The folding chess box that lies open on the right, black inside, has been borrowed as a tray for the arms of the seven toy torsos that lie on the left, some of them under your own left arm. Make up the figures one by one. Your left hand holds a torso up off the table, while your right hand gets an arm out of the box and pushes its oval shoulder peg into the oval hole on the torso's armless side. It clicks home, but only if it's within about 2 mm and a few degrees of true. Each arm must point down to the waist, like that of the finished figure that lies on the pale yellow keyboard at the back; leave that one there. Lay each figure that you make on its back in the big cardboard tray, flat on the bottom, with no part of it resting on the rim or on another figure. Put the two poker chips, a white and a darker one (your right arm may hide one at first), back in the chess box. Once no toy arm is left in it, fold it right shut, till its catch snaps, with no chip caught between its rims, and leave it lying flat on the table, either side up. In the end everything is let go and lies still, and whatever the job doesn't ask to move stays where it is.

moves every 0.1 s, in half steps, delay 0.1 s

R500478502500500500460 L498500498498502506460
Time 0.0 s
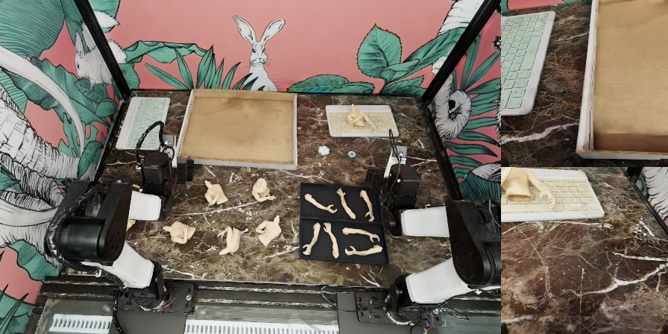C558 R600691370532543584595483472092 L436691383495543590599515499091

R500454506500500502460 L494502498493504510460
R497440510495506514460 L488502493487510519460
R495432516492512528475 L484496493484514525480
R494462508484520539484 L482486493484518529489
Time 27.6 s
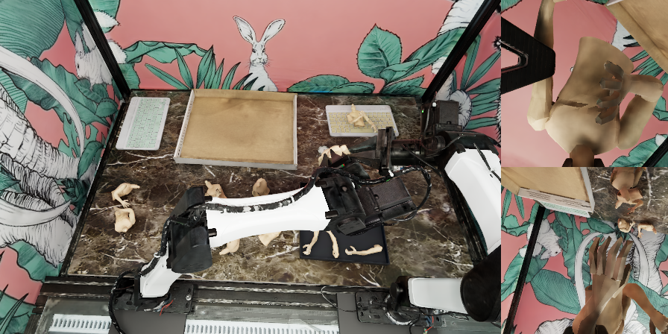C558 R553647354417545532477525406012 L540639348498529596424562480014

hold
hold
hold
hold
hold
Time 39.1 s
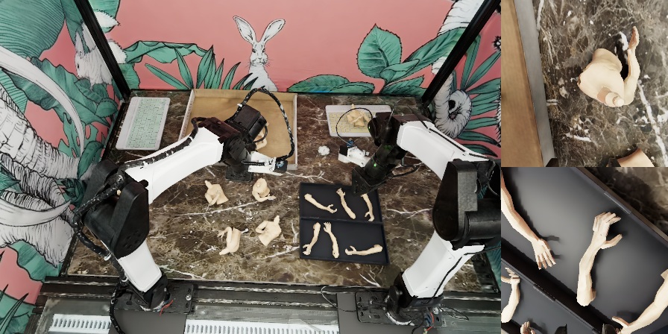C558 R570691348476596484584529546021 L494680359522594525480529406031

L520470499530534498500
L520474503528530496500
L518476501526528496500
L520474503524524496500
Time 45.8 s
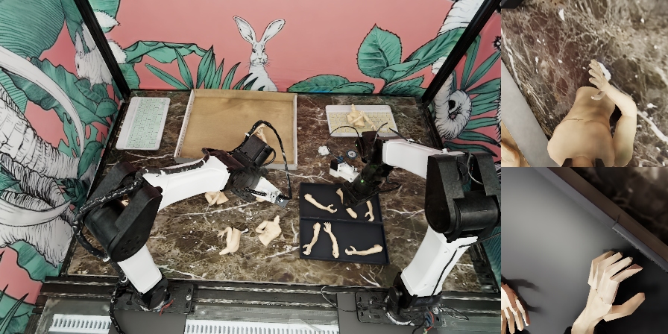C558 R567707347476596485584528546011 L501694358529590534448544427014

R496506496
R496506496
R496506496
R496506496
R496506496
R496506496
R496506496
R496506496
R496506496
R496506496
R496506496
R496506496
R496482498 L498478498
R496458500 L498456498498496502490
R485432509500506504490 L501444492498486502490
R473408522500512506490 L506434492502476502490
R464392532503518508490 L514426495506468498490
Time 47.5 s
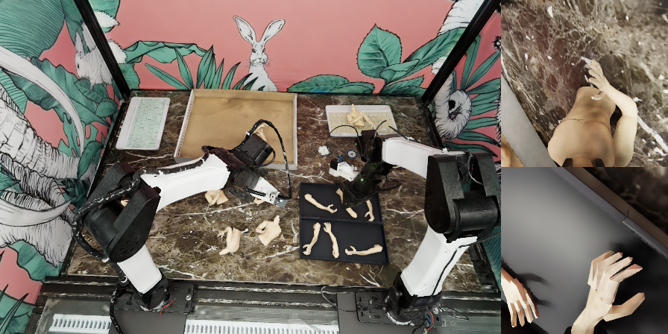C558 R566705347476596483585529544011 L500693355525592531449539424014

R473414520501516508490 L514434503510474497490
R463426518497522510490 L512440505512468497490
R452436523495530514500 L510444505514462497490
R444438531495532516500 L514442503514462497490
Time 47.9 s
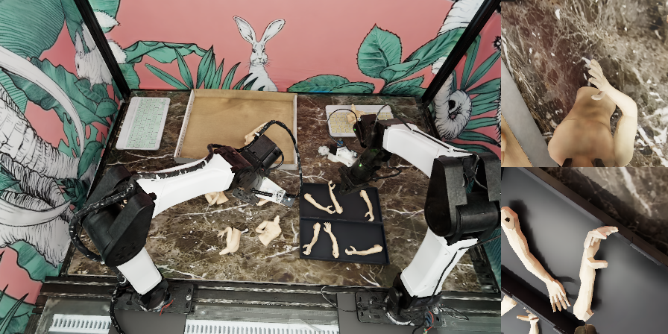C558 R561694352471595487587532538000 L501688352518593533457538418014

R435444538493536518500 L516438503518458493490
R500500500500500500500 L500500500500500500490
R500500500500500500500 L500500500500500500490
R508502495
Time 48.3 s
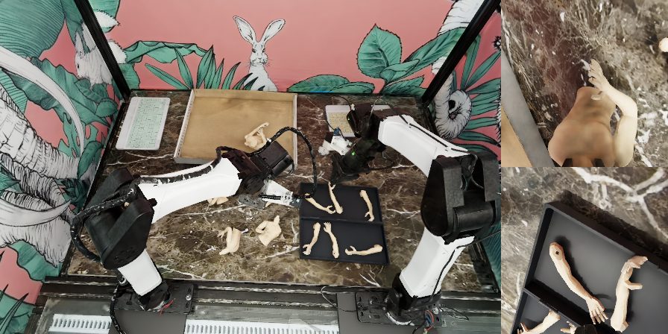C558 R554690355464593489588538528000 L502687349513593535464537414014

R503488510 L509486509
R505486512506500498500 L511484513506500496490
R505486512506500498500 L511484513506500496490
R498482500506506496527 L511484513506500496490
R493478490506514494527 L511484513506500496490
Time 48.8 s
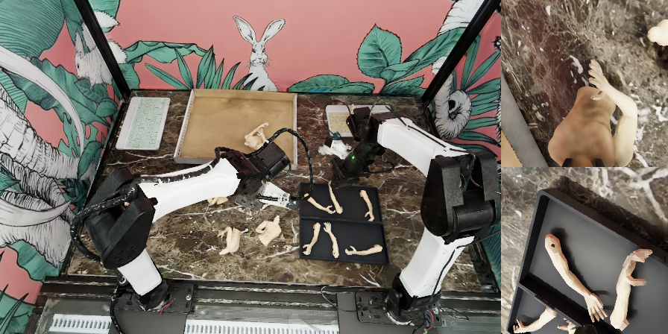C558 R554691354464593487588538529004 L500688348512593534464536414014

R484472467507528490519 L511484513504500496490
R477464446509538487500 L509488511
R478464438511548487500 L504494506
R481468445513554489500
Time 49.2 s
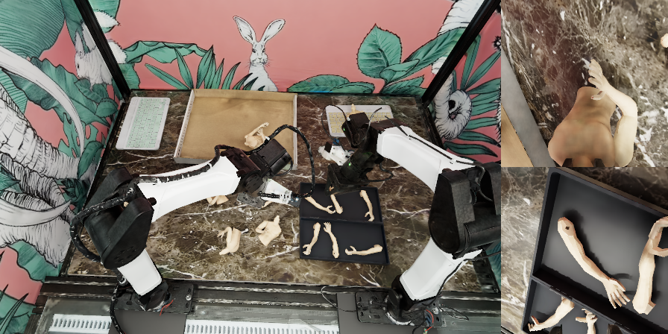C558 R550688346466594491592535519027 L502686350514593535464538415014

R489480449511560491500
R491486453510562493500
R495492456510562497500
R497494458512562501500
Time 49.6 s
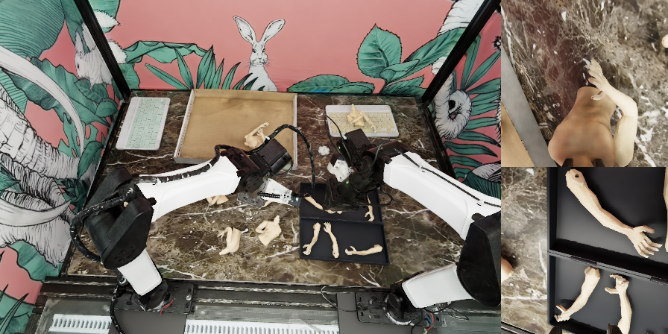C558 R547686334469595500595531497027 L502686350514592535464538415014

R498498462512564505500
R500500470512560507500
R501498488512548505500
R502500496512544507500
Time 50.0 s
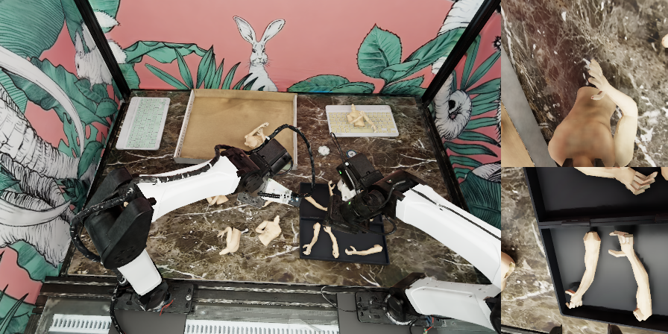C558 R546687323468594508591533474027 L502686350514592535464538415014

R502502498512538507500
R504504494510534507500
R504498500512530507500
R503494510512524505500
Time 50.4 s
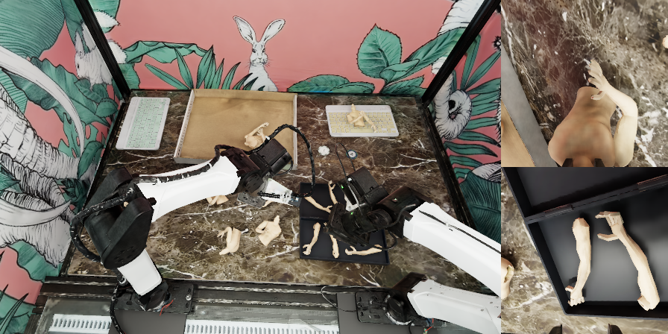C558 R546689319467594514585535460027 L502686350515592535464538415014

R503496508512522505500
R501498508510520505500
R502502502510520505500
R504500502510522505500
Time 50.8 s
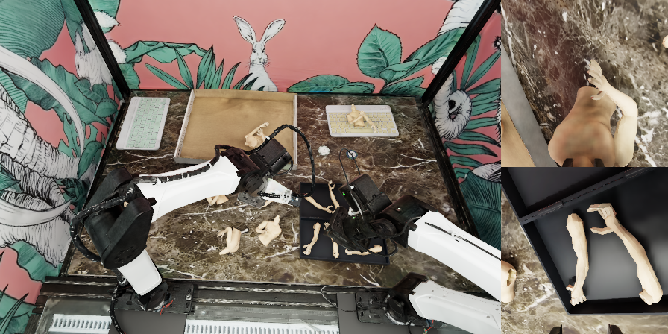C558 R546690318466593517580538453027 L502686350515592535464538415014

R503498508512518505500
R503494514512514503500
R503492518512510501500
R503492518512506501500
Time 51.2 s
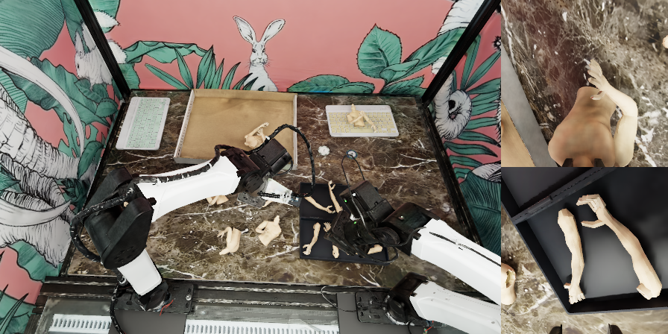C558 R546690316465592519576539448027 L502686350515592535464538415014

R503492516512504499500
R503492516512504499500
R503494514510504499500
R501496510506502500500
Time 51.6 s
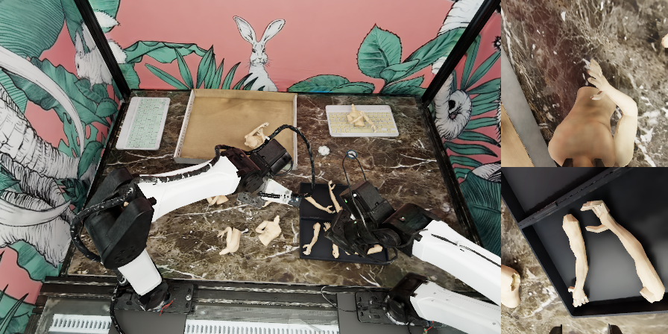C558 R546690317466591522575541448027 L502686350514592535464538415014

R502500506
hold
hold
hold
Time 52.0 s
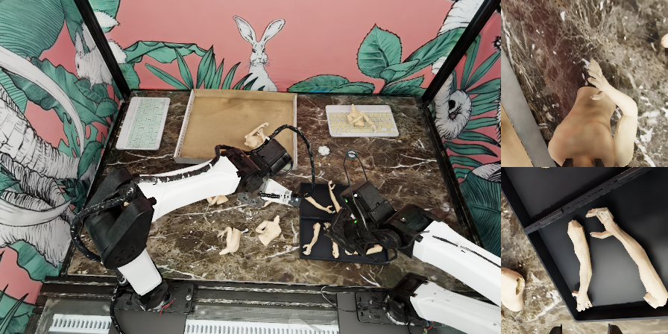C558 R546690318466591524575542449027 L502686350514593535464538415014

hold
R490520501
R480542503498498504500
R475558508
R471556512
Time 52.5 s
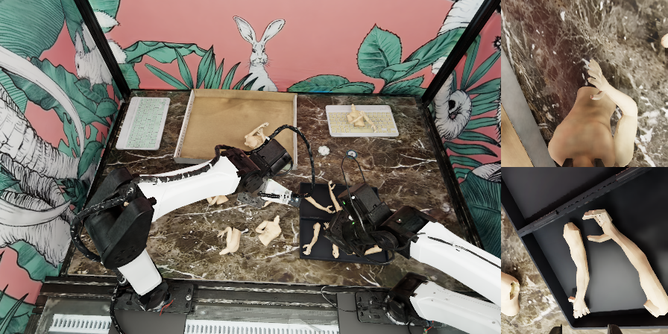C558 R546694318466591523575541449027 L502686350514593535464538415014

R469540516500502506500
R469528518503502508500
R473522516503502508500
R477520513502502506500
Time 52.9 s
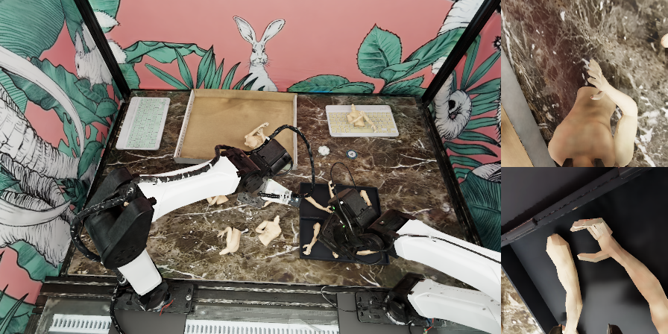C558 R543702319466591522575540448027 L502686350514593535464538415014

R481516509
R484516507
R488514503
R490516503
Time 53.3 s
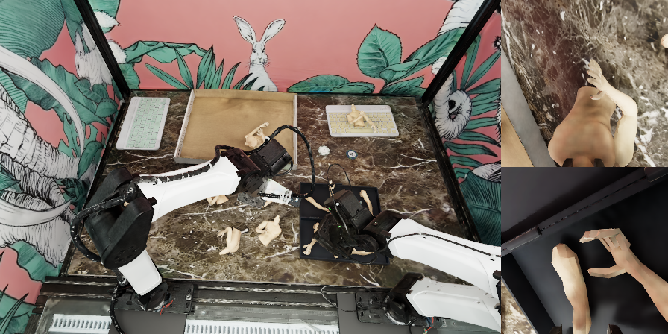C558 R541704321465591523575542448027 L502686350514593535464538415014

R490516503
R490514501
R492510499
R494504500
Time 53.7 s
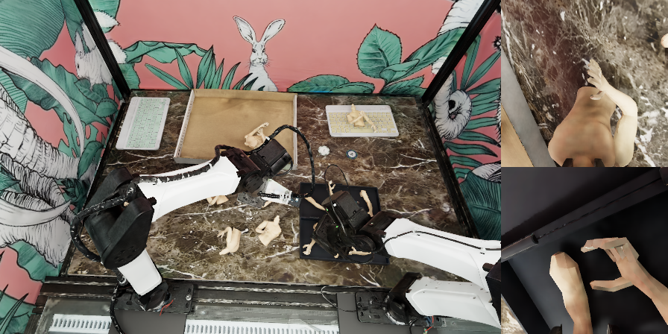C558 R540706321464590523574543448027 L502686350514593535464538415014

R496504498
R498506496
R498504496
hold
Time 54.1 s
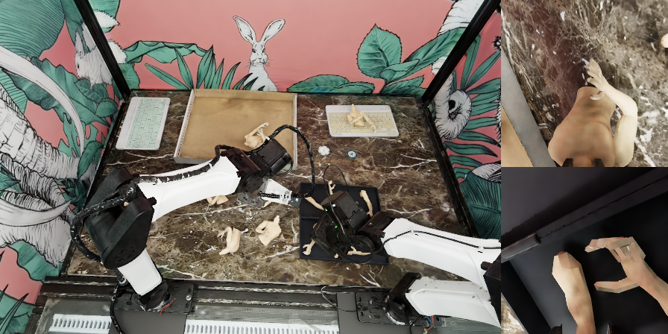C558 R539706321464590523574543448027 L502686350514593535464538415014

hold
hold
hold
R502506498500500500474
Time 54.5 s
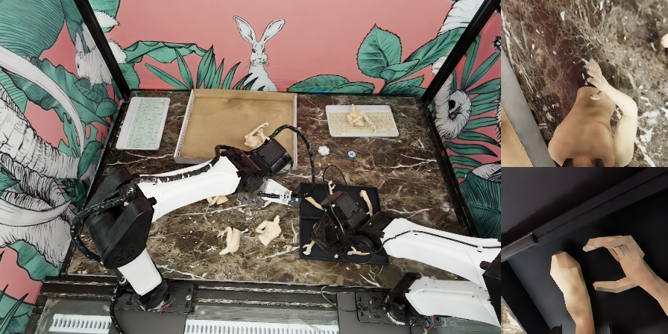C558 R539706321464590523574543448027 L502686350514593535464538415014

R504510498500500500474
R502508498500500500489
R504508496498498500490
R506508496498500498490
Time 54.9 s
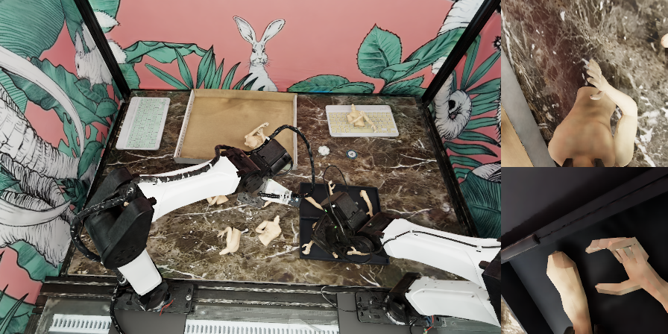C558 R539707322463590524573544448011 L502686350514593535464538415014

R506508494
R506508494
R506508494
R506508494
R506508494
R506508494
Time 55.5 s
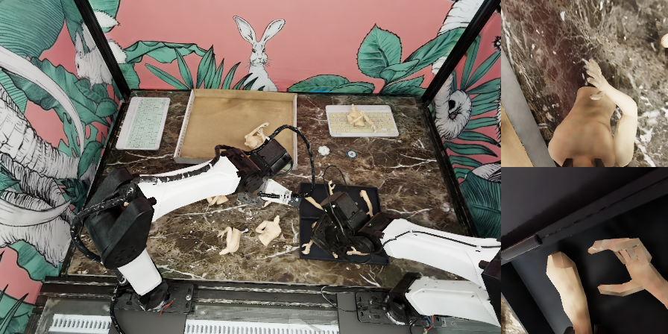C558 R539707322463590524573544448011 L502686350514593535464538415014

R506508494
R506506494
R508506495
R508506495
R506506494
R506506492
R504482496 L502482498500502498490
R504458500 L504462496498504494490
R510430507504494498490 L506452492497508488490
R513402517514488501490 L511440489495514482490
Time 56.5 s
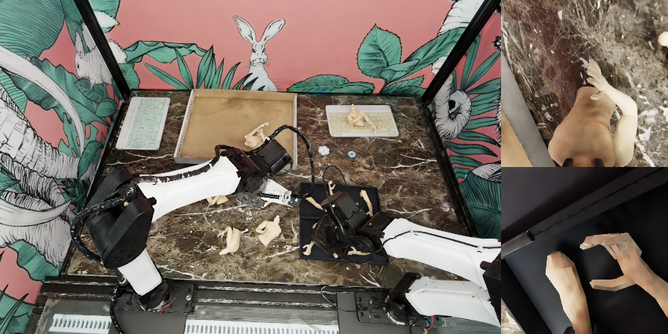C558 R540706320465591521575541447011 L502686349514593534463537415014

R508382533526482508490 L515430487494516474490
R502400530524484507490 L515436491496514476490
R508406527526480506490 L519438487496518474490
R517404523530476504490 L521440483496520472490
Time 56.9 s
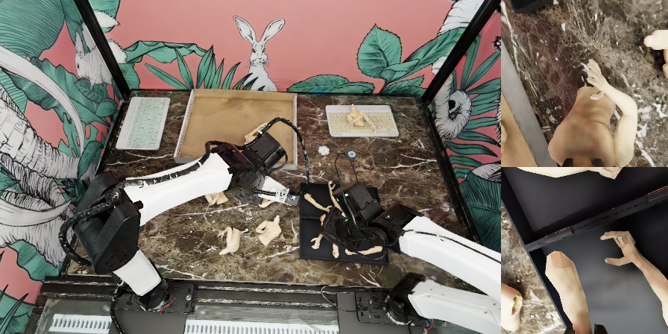C558 R544695322465590525577543454011 L502681348522593530461537416014

R516398527534474506490 L519440481496522472490
R518386529542468507490 L519436479496524466490
R521386523544464503490 L520436473496528464490
R515406519536468502490 L519448477496524470490
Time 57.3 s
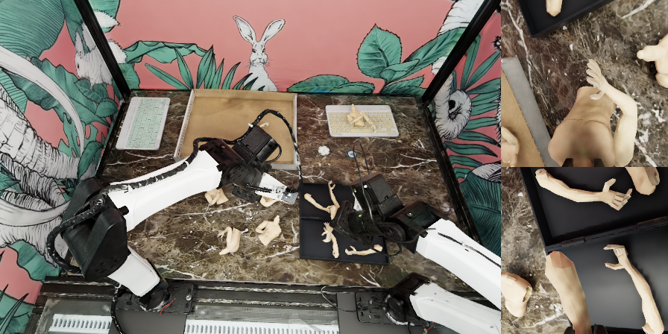C558 R549686325464588533582546466011 L504676346535590526458539418014

R511404515536462498490 L522448473498528468490
R511404511534456494490 L524448471498532464490
R509400513531448492490 L522444467497536460490
R503400512529442490490 L526442468499538456490
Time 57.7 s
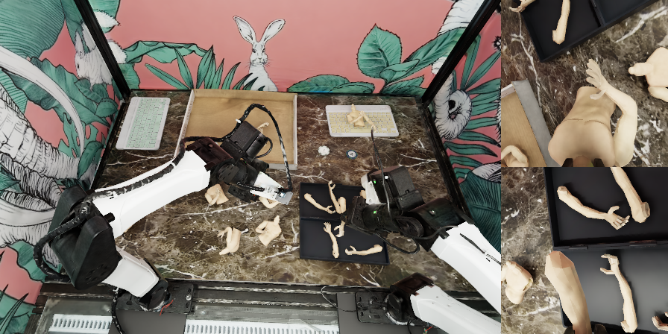C558 R555677326463586536588544483011 L505672343547586519454542422014

R491414511519438491490 L530448466497540456490
R483430509509436491490 L530456464497542456490
R475444512500436496490 L530462466495542456490
R471448514496438500490 L528466468495544454490
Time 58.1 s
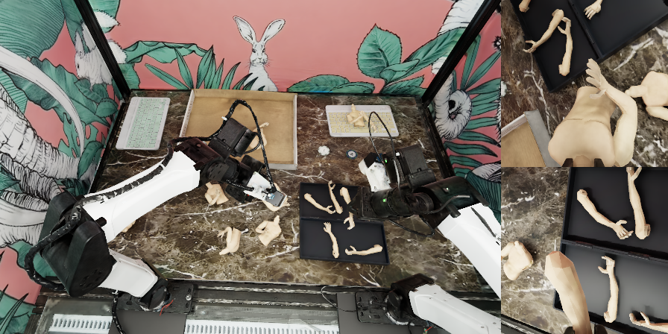C558 R556669328462588528593537508011 L506669340562578508449547428014

R467454518494440506490 L528474470493542453490
R463456522491442509490 L528484472489542453490
R460466526489444513490 L528498474485542453490
R458470527487444517490 L524506475483540453490
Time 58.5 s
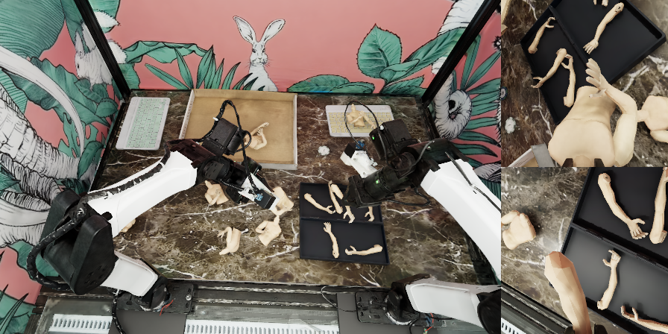C558 R553668332461592506589536528011 L508669338574566493447553434014

R458476531487446521490 L519506477483538451490
R458478531484448525490 L517500479485536449490
R453490521486456527490 L523506485487530451490
R449498511488464527490 L525512492489524455490
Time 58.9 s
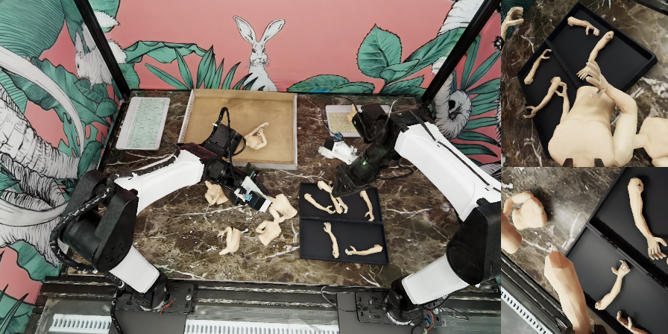C558 R548671338459590484578544544011 L510675337582552477446556437014

R450498501492472526490 L524514494492518461490
R450488497499482522490 L522494499496514470490
R450480495505488520490 L520474501498510476490
R454474495509494519490 L518464503499508482490
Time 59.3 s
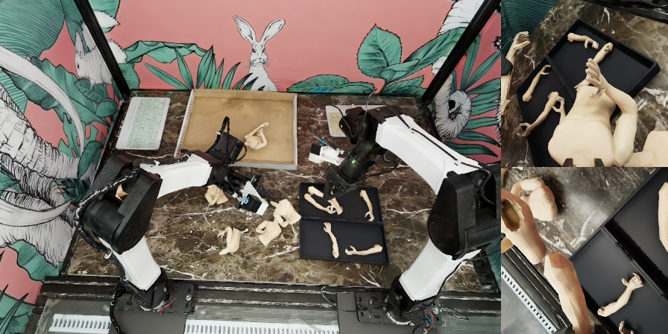C558 R544676337458586471570552549011 L513681336586542470449560438014

R458478497509498517490 L518462501497506484490
R462480498507500516490 L518464503497506486490
R468474502509502515490 L514468501495506488490
R470472504509504515490 L514468503495504490490
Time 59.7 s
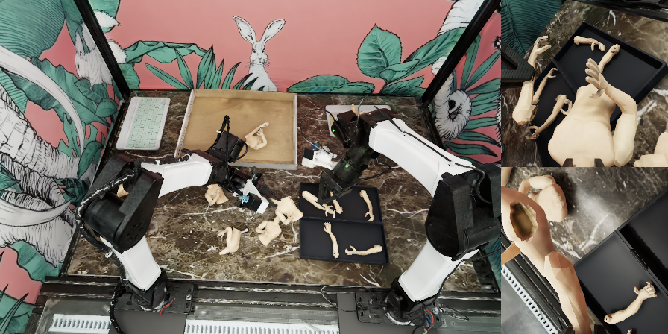C558 R541678336458585469568553551011 L514680337587540470450562439014

R468472502509504515490 L514470501495504490490
R466472500509504515490 L514470501493504490490
R470468502509504515490 L514470499493504490490
R474464506509504517490 L514472499493506490490
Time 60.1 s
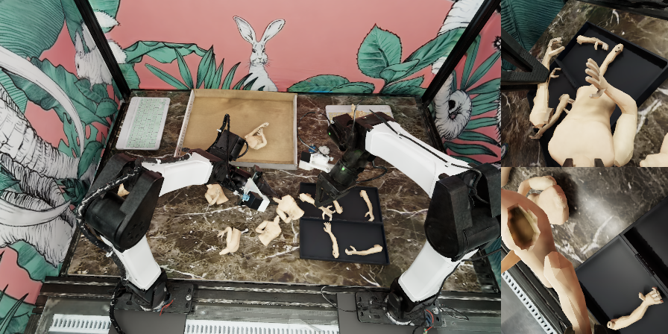C558 R539679335458585469568552551011 L514680338587540470451562439014

R476462506509504517490 L512470499495506490490
R478462505509504517490 L512470497495506490490
R478462501507502516490 L510470497495506490490
R478460501507502514490 L510470497495506490490
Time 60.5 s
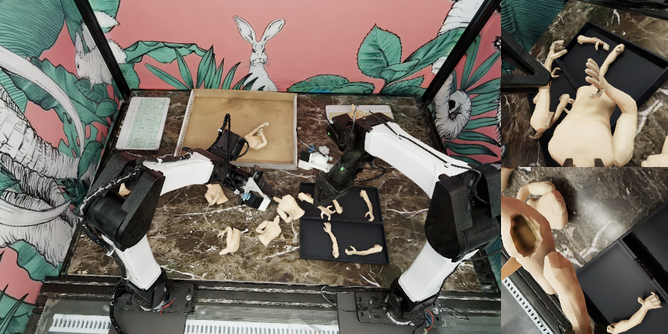C558 R538679335457585470568552551011 L515679338587539470451562439014

R480464501505502514490 L508476497497504492490
R482472499503500512490 L504488498
R484480499501500510490 L502496502
R488486499499498508490 L500500504
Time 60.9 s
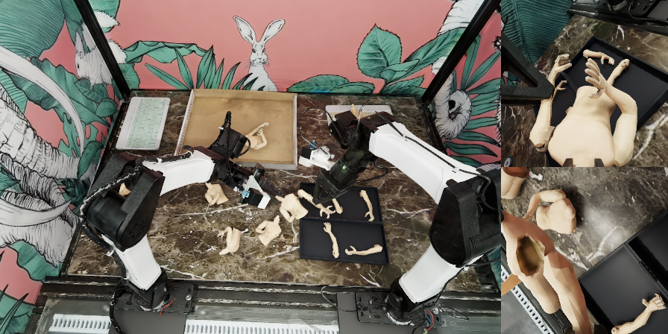C558 R537676336454585474567553552011 L516676337588534466452563439014

R490490497 L500502506
R494494496 L500502506
R497498492 L500502506
R499500492 L502502506
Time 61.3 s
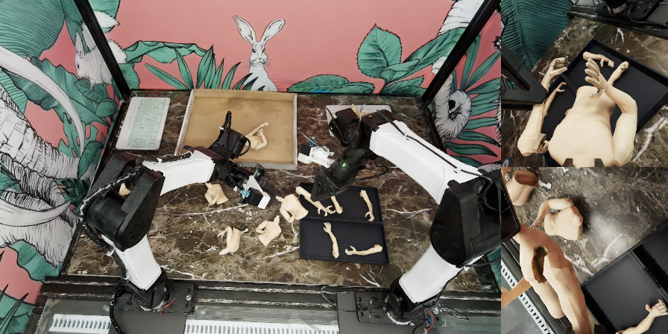C558 R535674336451583474565555552011 L516676337588534466452562438014

R510508503
R510506503
R510506503
R508506502
R508506502
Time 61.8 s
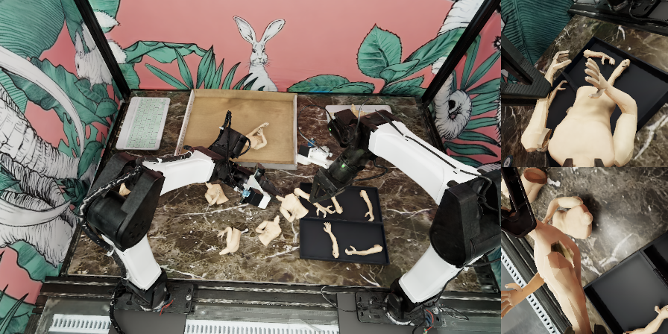C558 R535674335450582473564556552011 L516676338588534467452563438014

R508506502
R506506500
R504506500
R504504500
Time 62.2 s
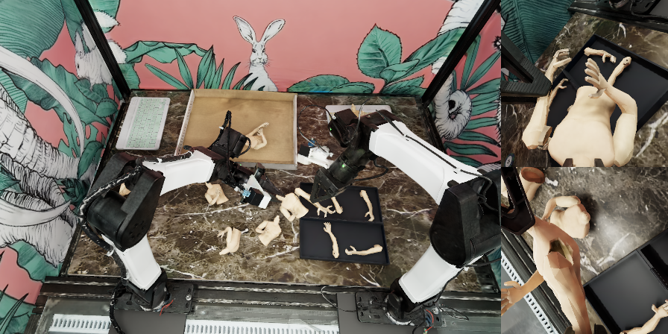C558 R535674335451583473564556553011 L516676338588535467452563439014

R504504500
R502504500
R502504500
hold
R502504500
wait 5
R501508492494500496490 L510490505502500498490
R499514486490500495490 L523484509504498494490
R499514480488498495490 L525478512509500491490
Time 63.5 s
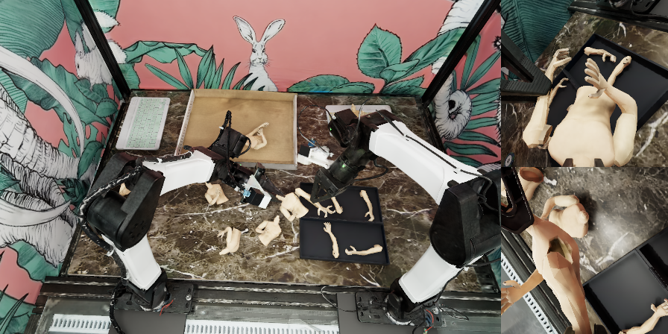C558 R535674335451583473565555553011 L516676338588535468452563439014

R498514472486496497490 L523474513515502487490
R492514467484494497490 L522458525521502481490
R486516461480494499490 L528440540528500474490
R481518449474490498491 L533420550538502466490
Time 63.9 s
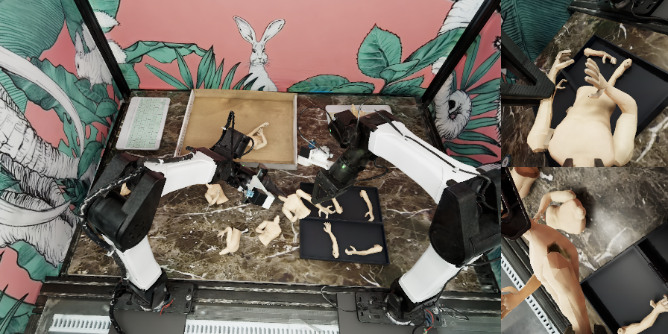C558 R536675335452583472565555552011 L518676337588536467452561437014

R478522434470488498490 L541398557547502459490
R480520429470484498490 L543398549551508455490
R483516425470482498491 L542398541553510453490
R486512431468488500490 L539398545557510453490
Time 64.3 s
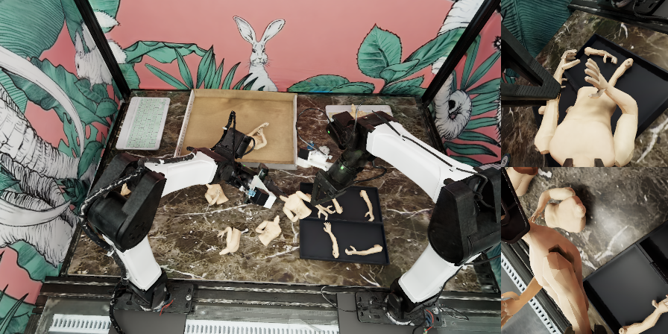C558 R536676334453583470566555551011 L518676337588536468452561437014

R486508437466494502490 L541394551561508452490
R481502445470496506490 L536386560561506452490
R477494452471500510490 L534376570561502450490
R477494452471500510490 L534378570561502450490
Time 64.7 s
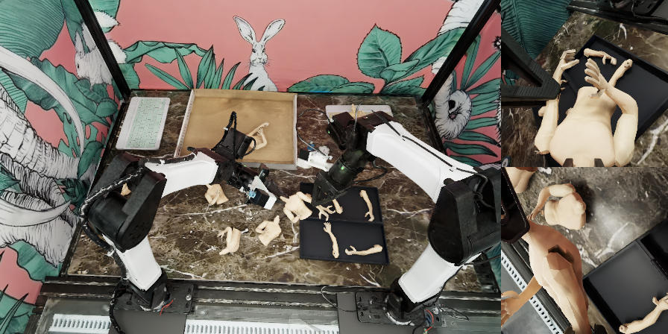C558 R536676334454583470566555551011 L519676337587536468451562438014

R477496452471500510490 L534378568561504450490
R475498446473494508490 L530382562555504451490
R476502442476488506490 L529386556551506453490
R479502453482490505490 L525408548543504461490
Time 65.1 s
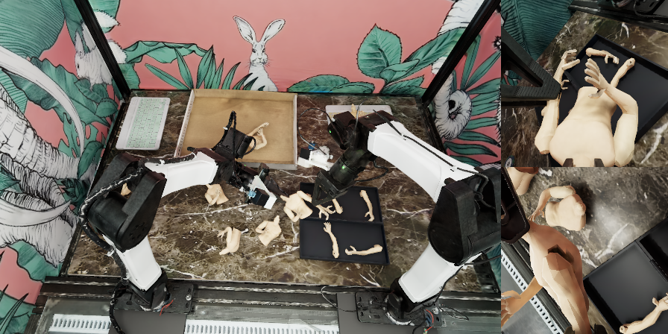C558 R536676334453583470566556551011 L519676338588536468452563439013

R482502463484492503490 L521424541534504468490
R484502469488494503490 L518436535528504472490
R484502475490496503490 L516446531524502475490
R485502479492496501490 L512454527519502479490
R487504483494496502490 L510460525515502483490
R487502485494498502490 L511466521513502485490
R487502489496498502490 L509470519511500487490
R489504491 L507476516509500489490
R488502495498498500490 L505480514506500492490
R490502497500500500490 L503486512504500494490
R490502497 L503486512504500494490
R490502497 L503484512504500492490
R490502497 L505484512504500492490
R490502497 L505484512504500492490
R490502497 L505484512504500492490
R490502499 L505484514504500492490
R492502499 L505484512506500492490
R494500498 L507484512506500492490
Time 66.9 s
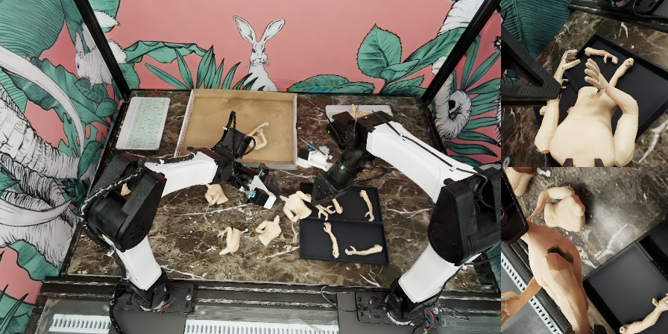C558 R536676334454584470567555551011 L518676338588536468452562438013

R494500496 L507484510506502492490
R494500496 L507484508506502492490
R496500496 L507484508506502492490
R496500496 L509484509506502492490
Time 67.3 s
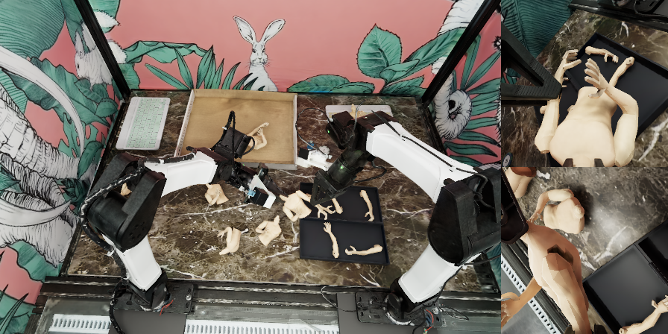C558 R536676335454584471567555551011 L518676338588536468452562438013

R496500494 L507484508506502492490
R494500494 L508484506506502492490
R494500494 L508482506506502492490
R494500494 L508482506506502492490
R498500496498498502524 L509484509502498494490
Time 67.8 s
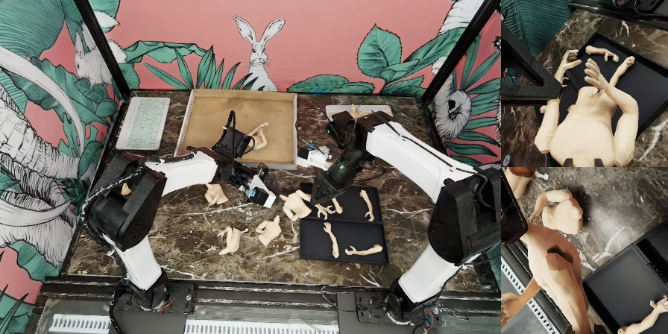C558 R536676335454584471567554551011 L518676338588536468452562437013

R500500498500500500524 L511484513498496494490
R500498498500500500518 L511486511498496496490
R507492508 L495516488486498507490
R515484517 L486540475479498515490
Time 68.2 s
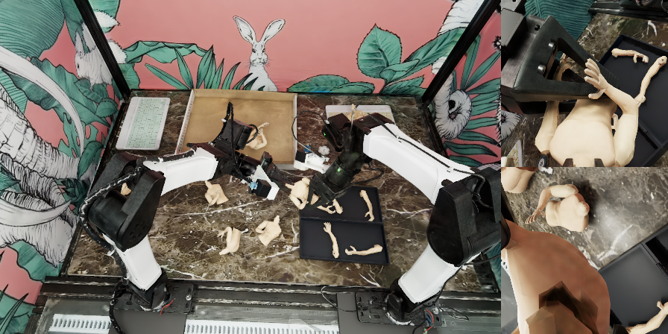C558 R535677333455584469566554552033 L522669343591530472459571443013

R521476519 L484544475481498517490
R527462524 L480548473481498519490
R530450528 L478554473479498519490
R532452528 L470570468479498521490
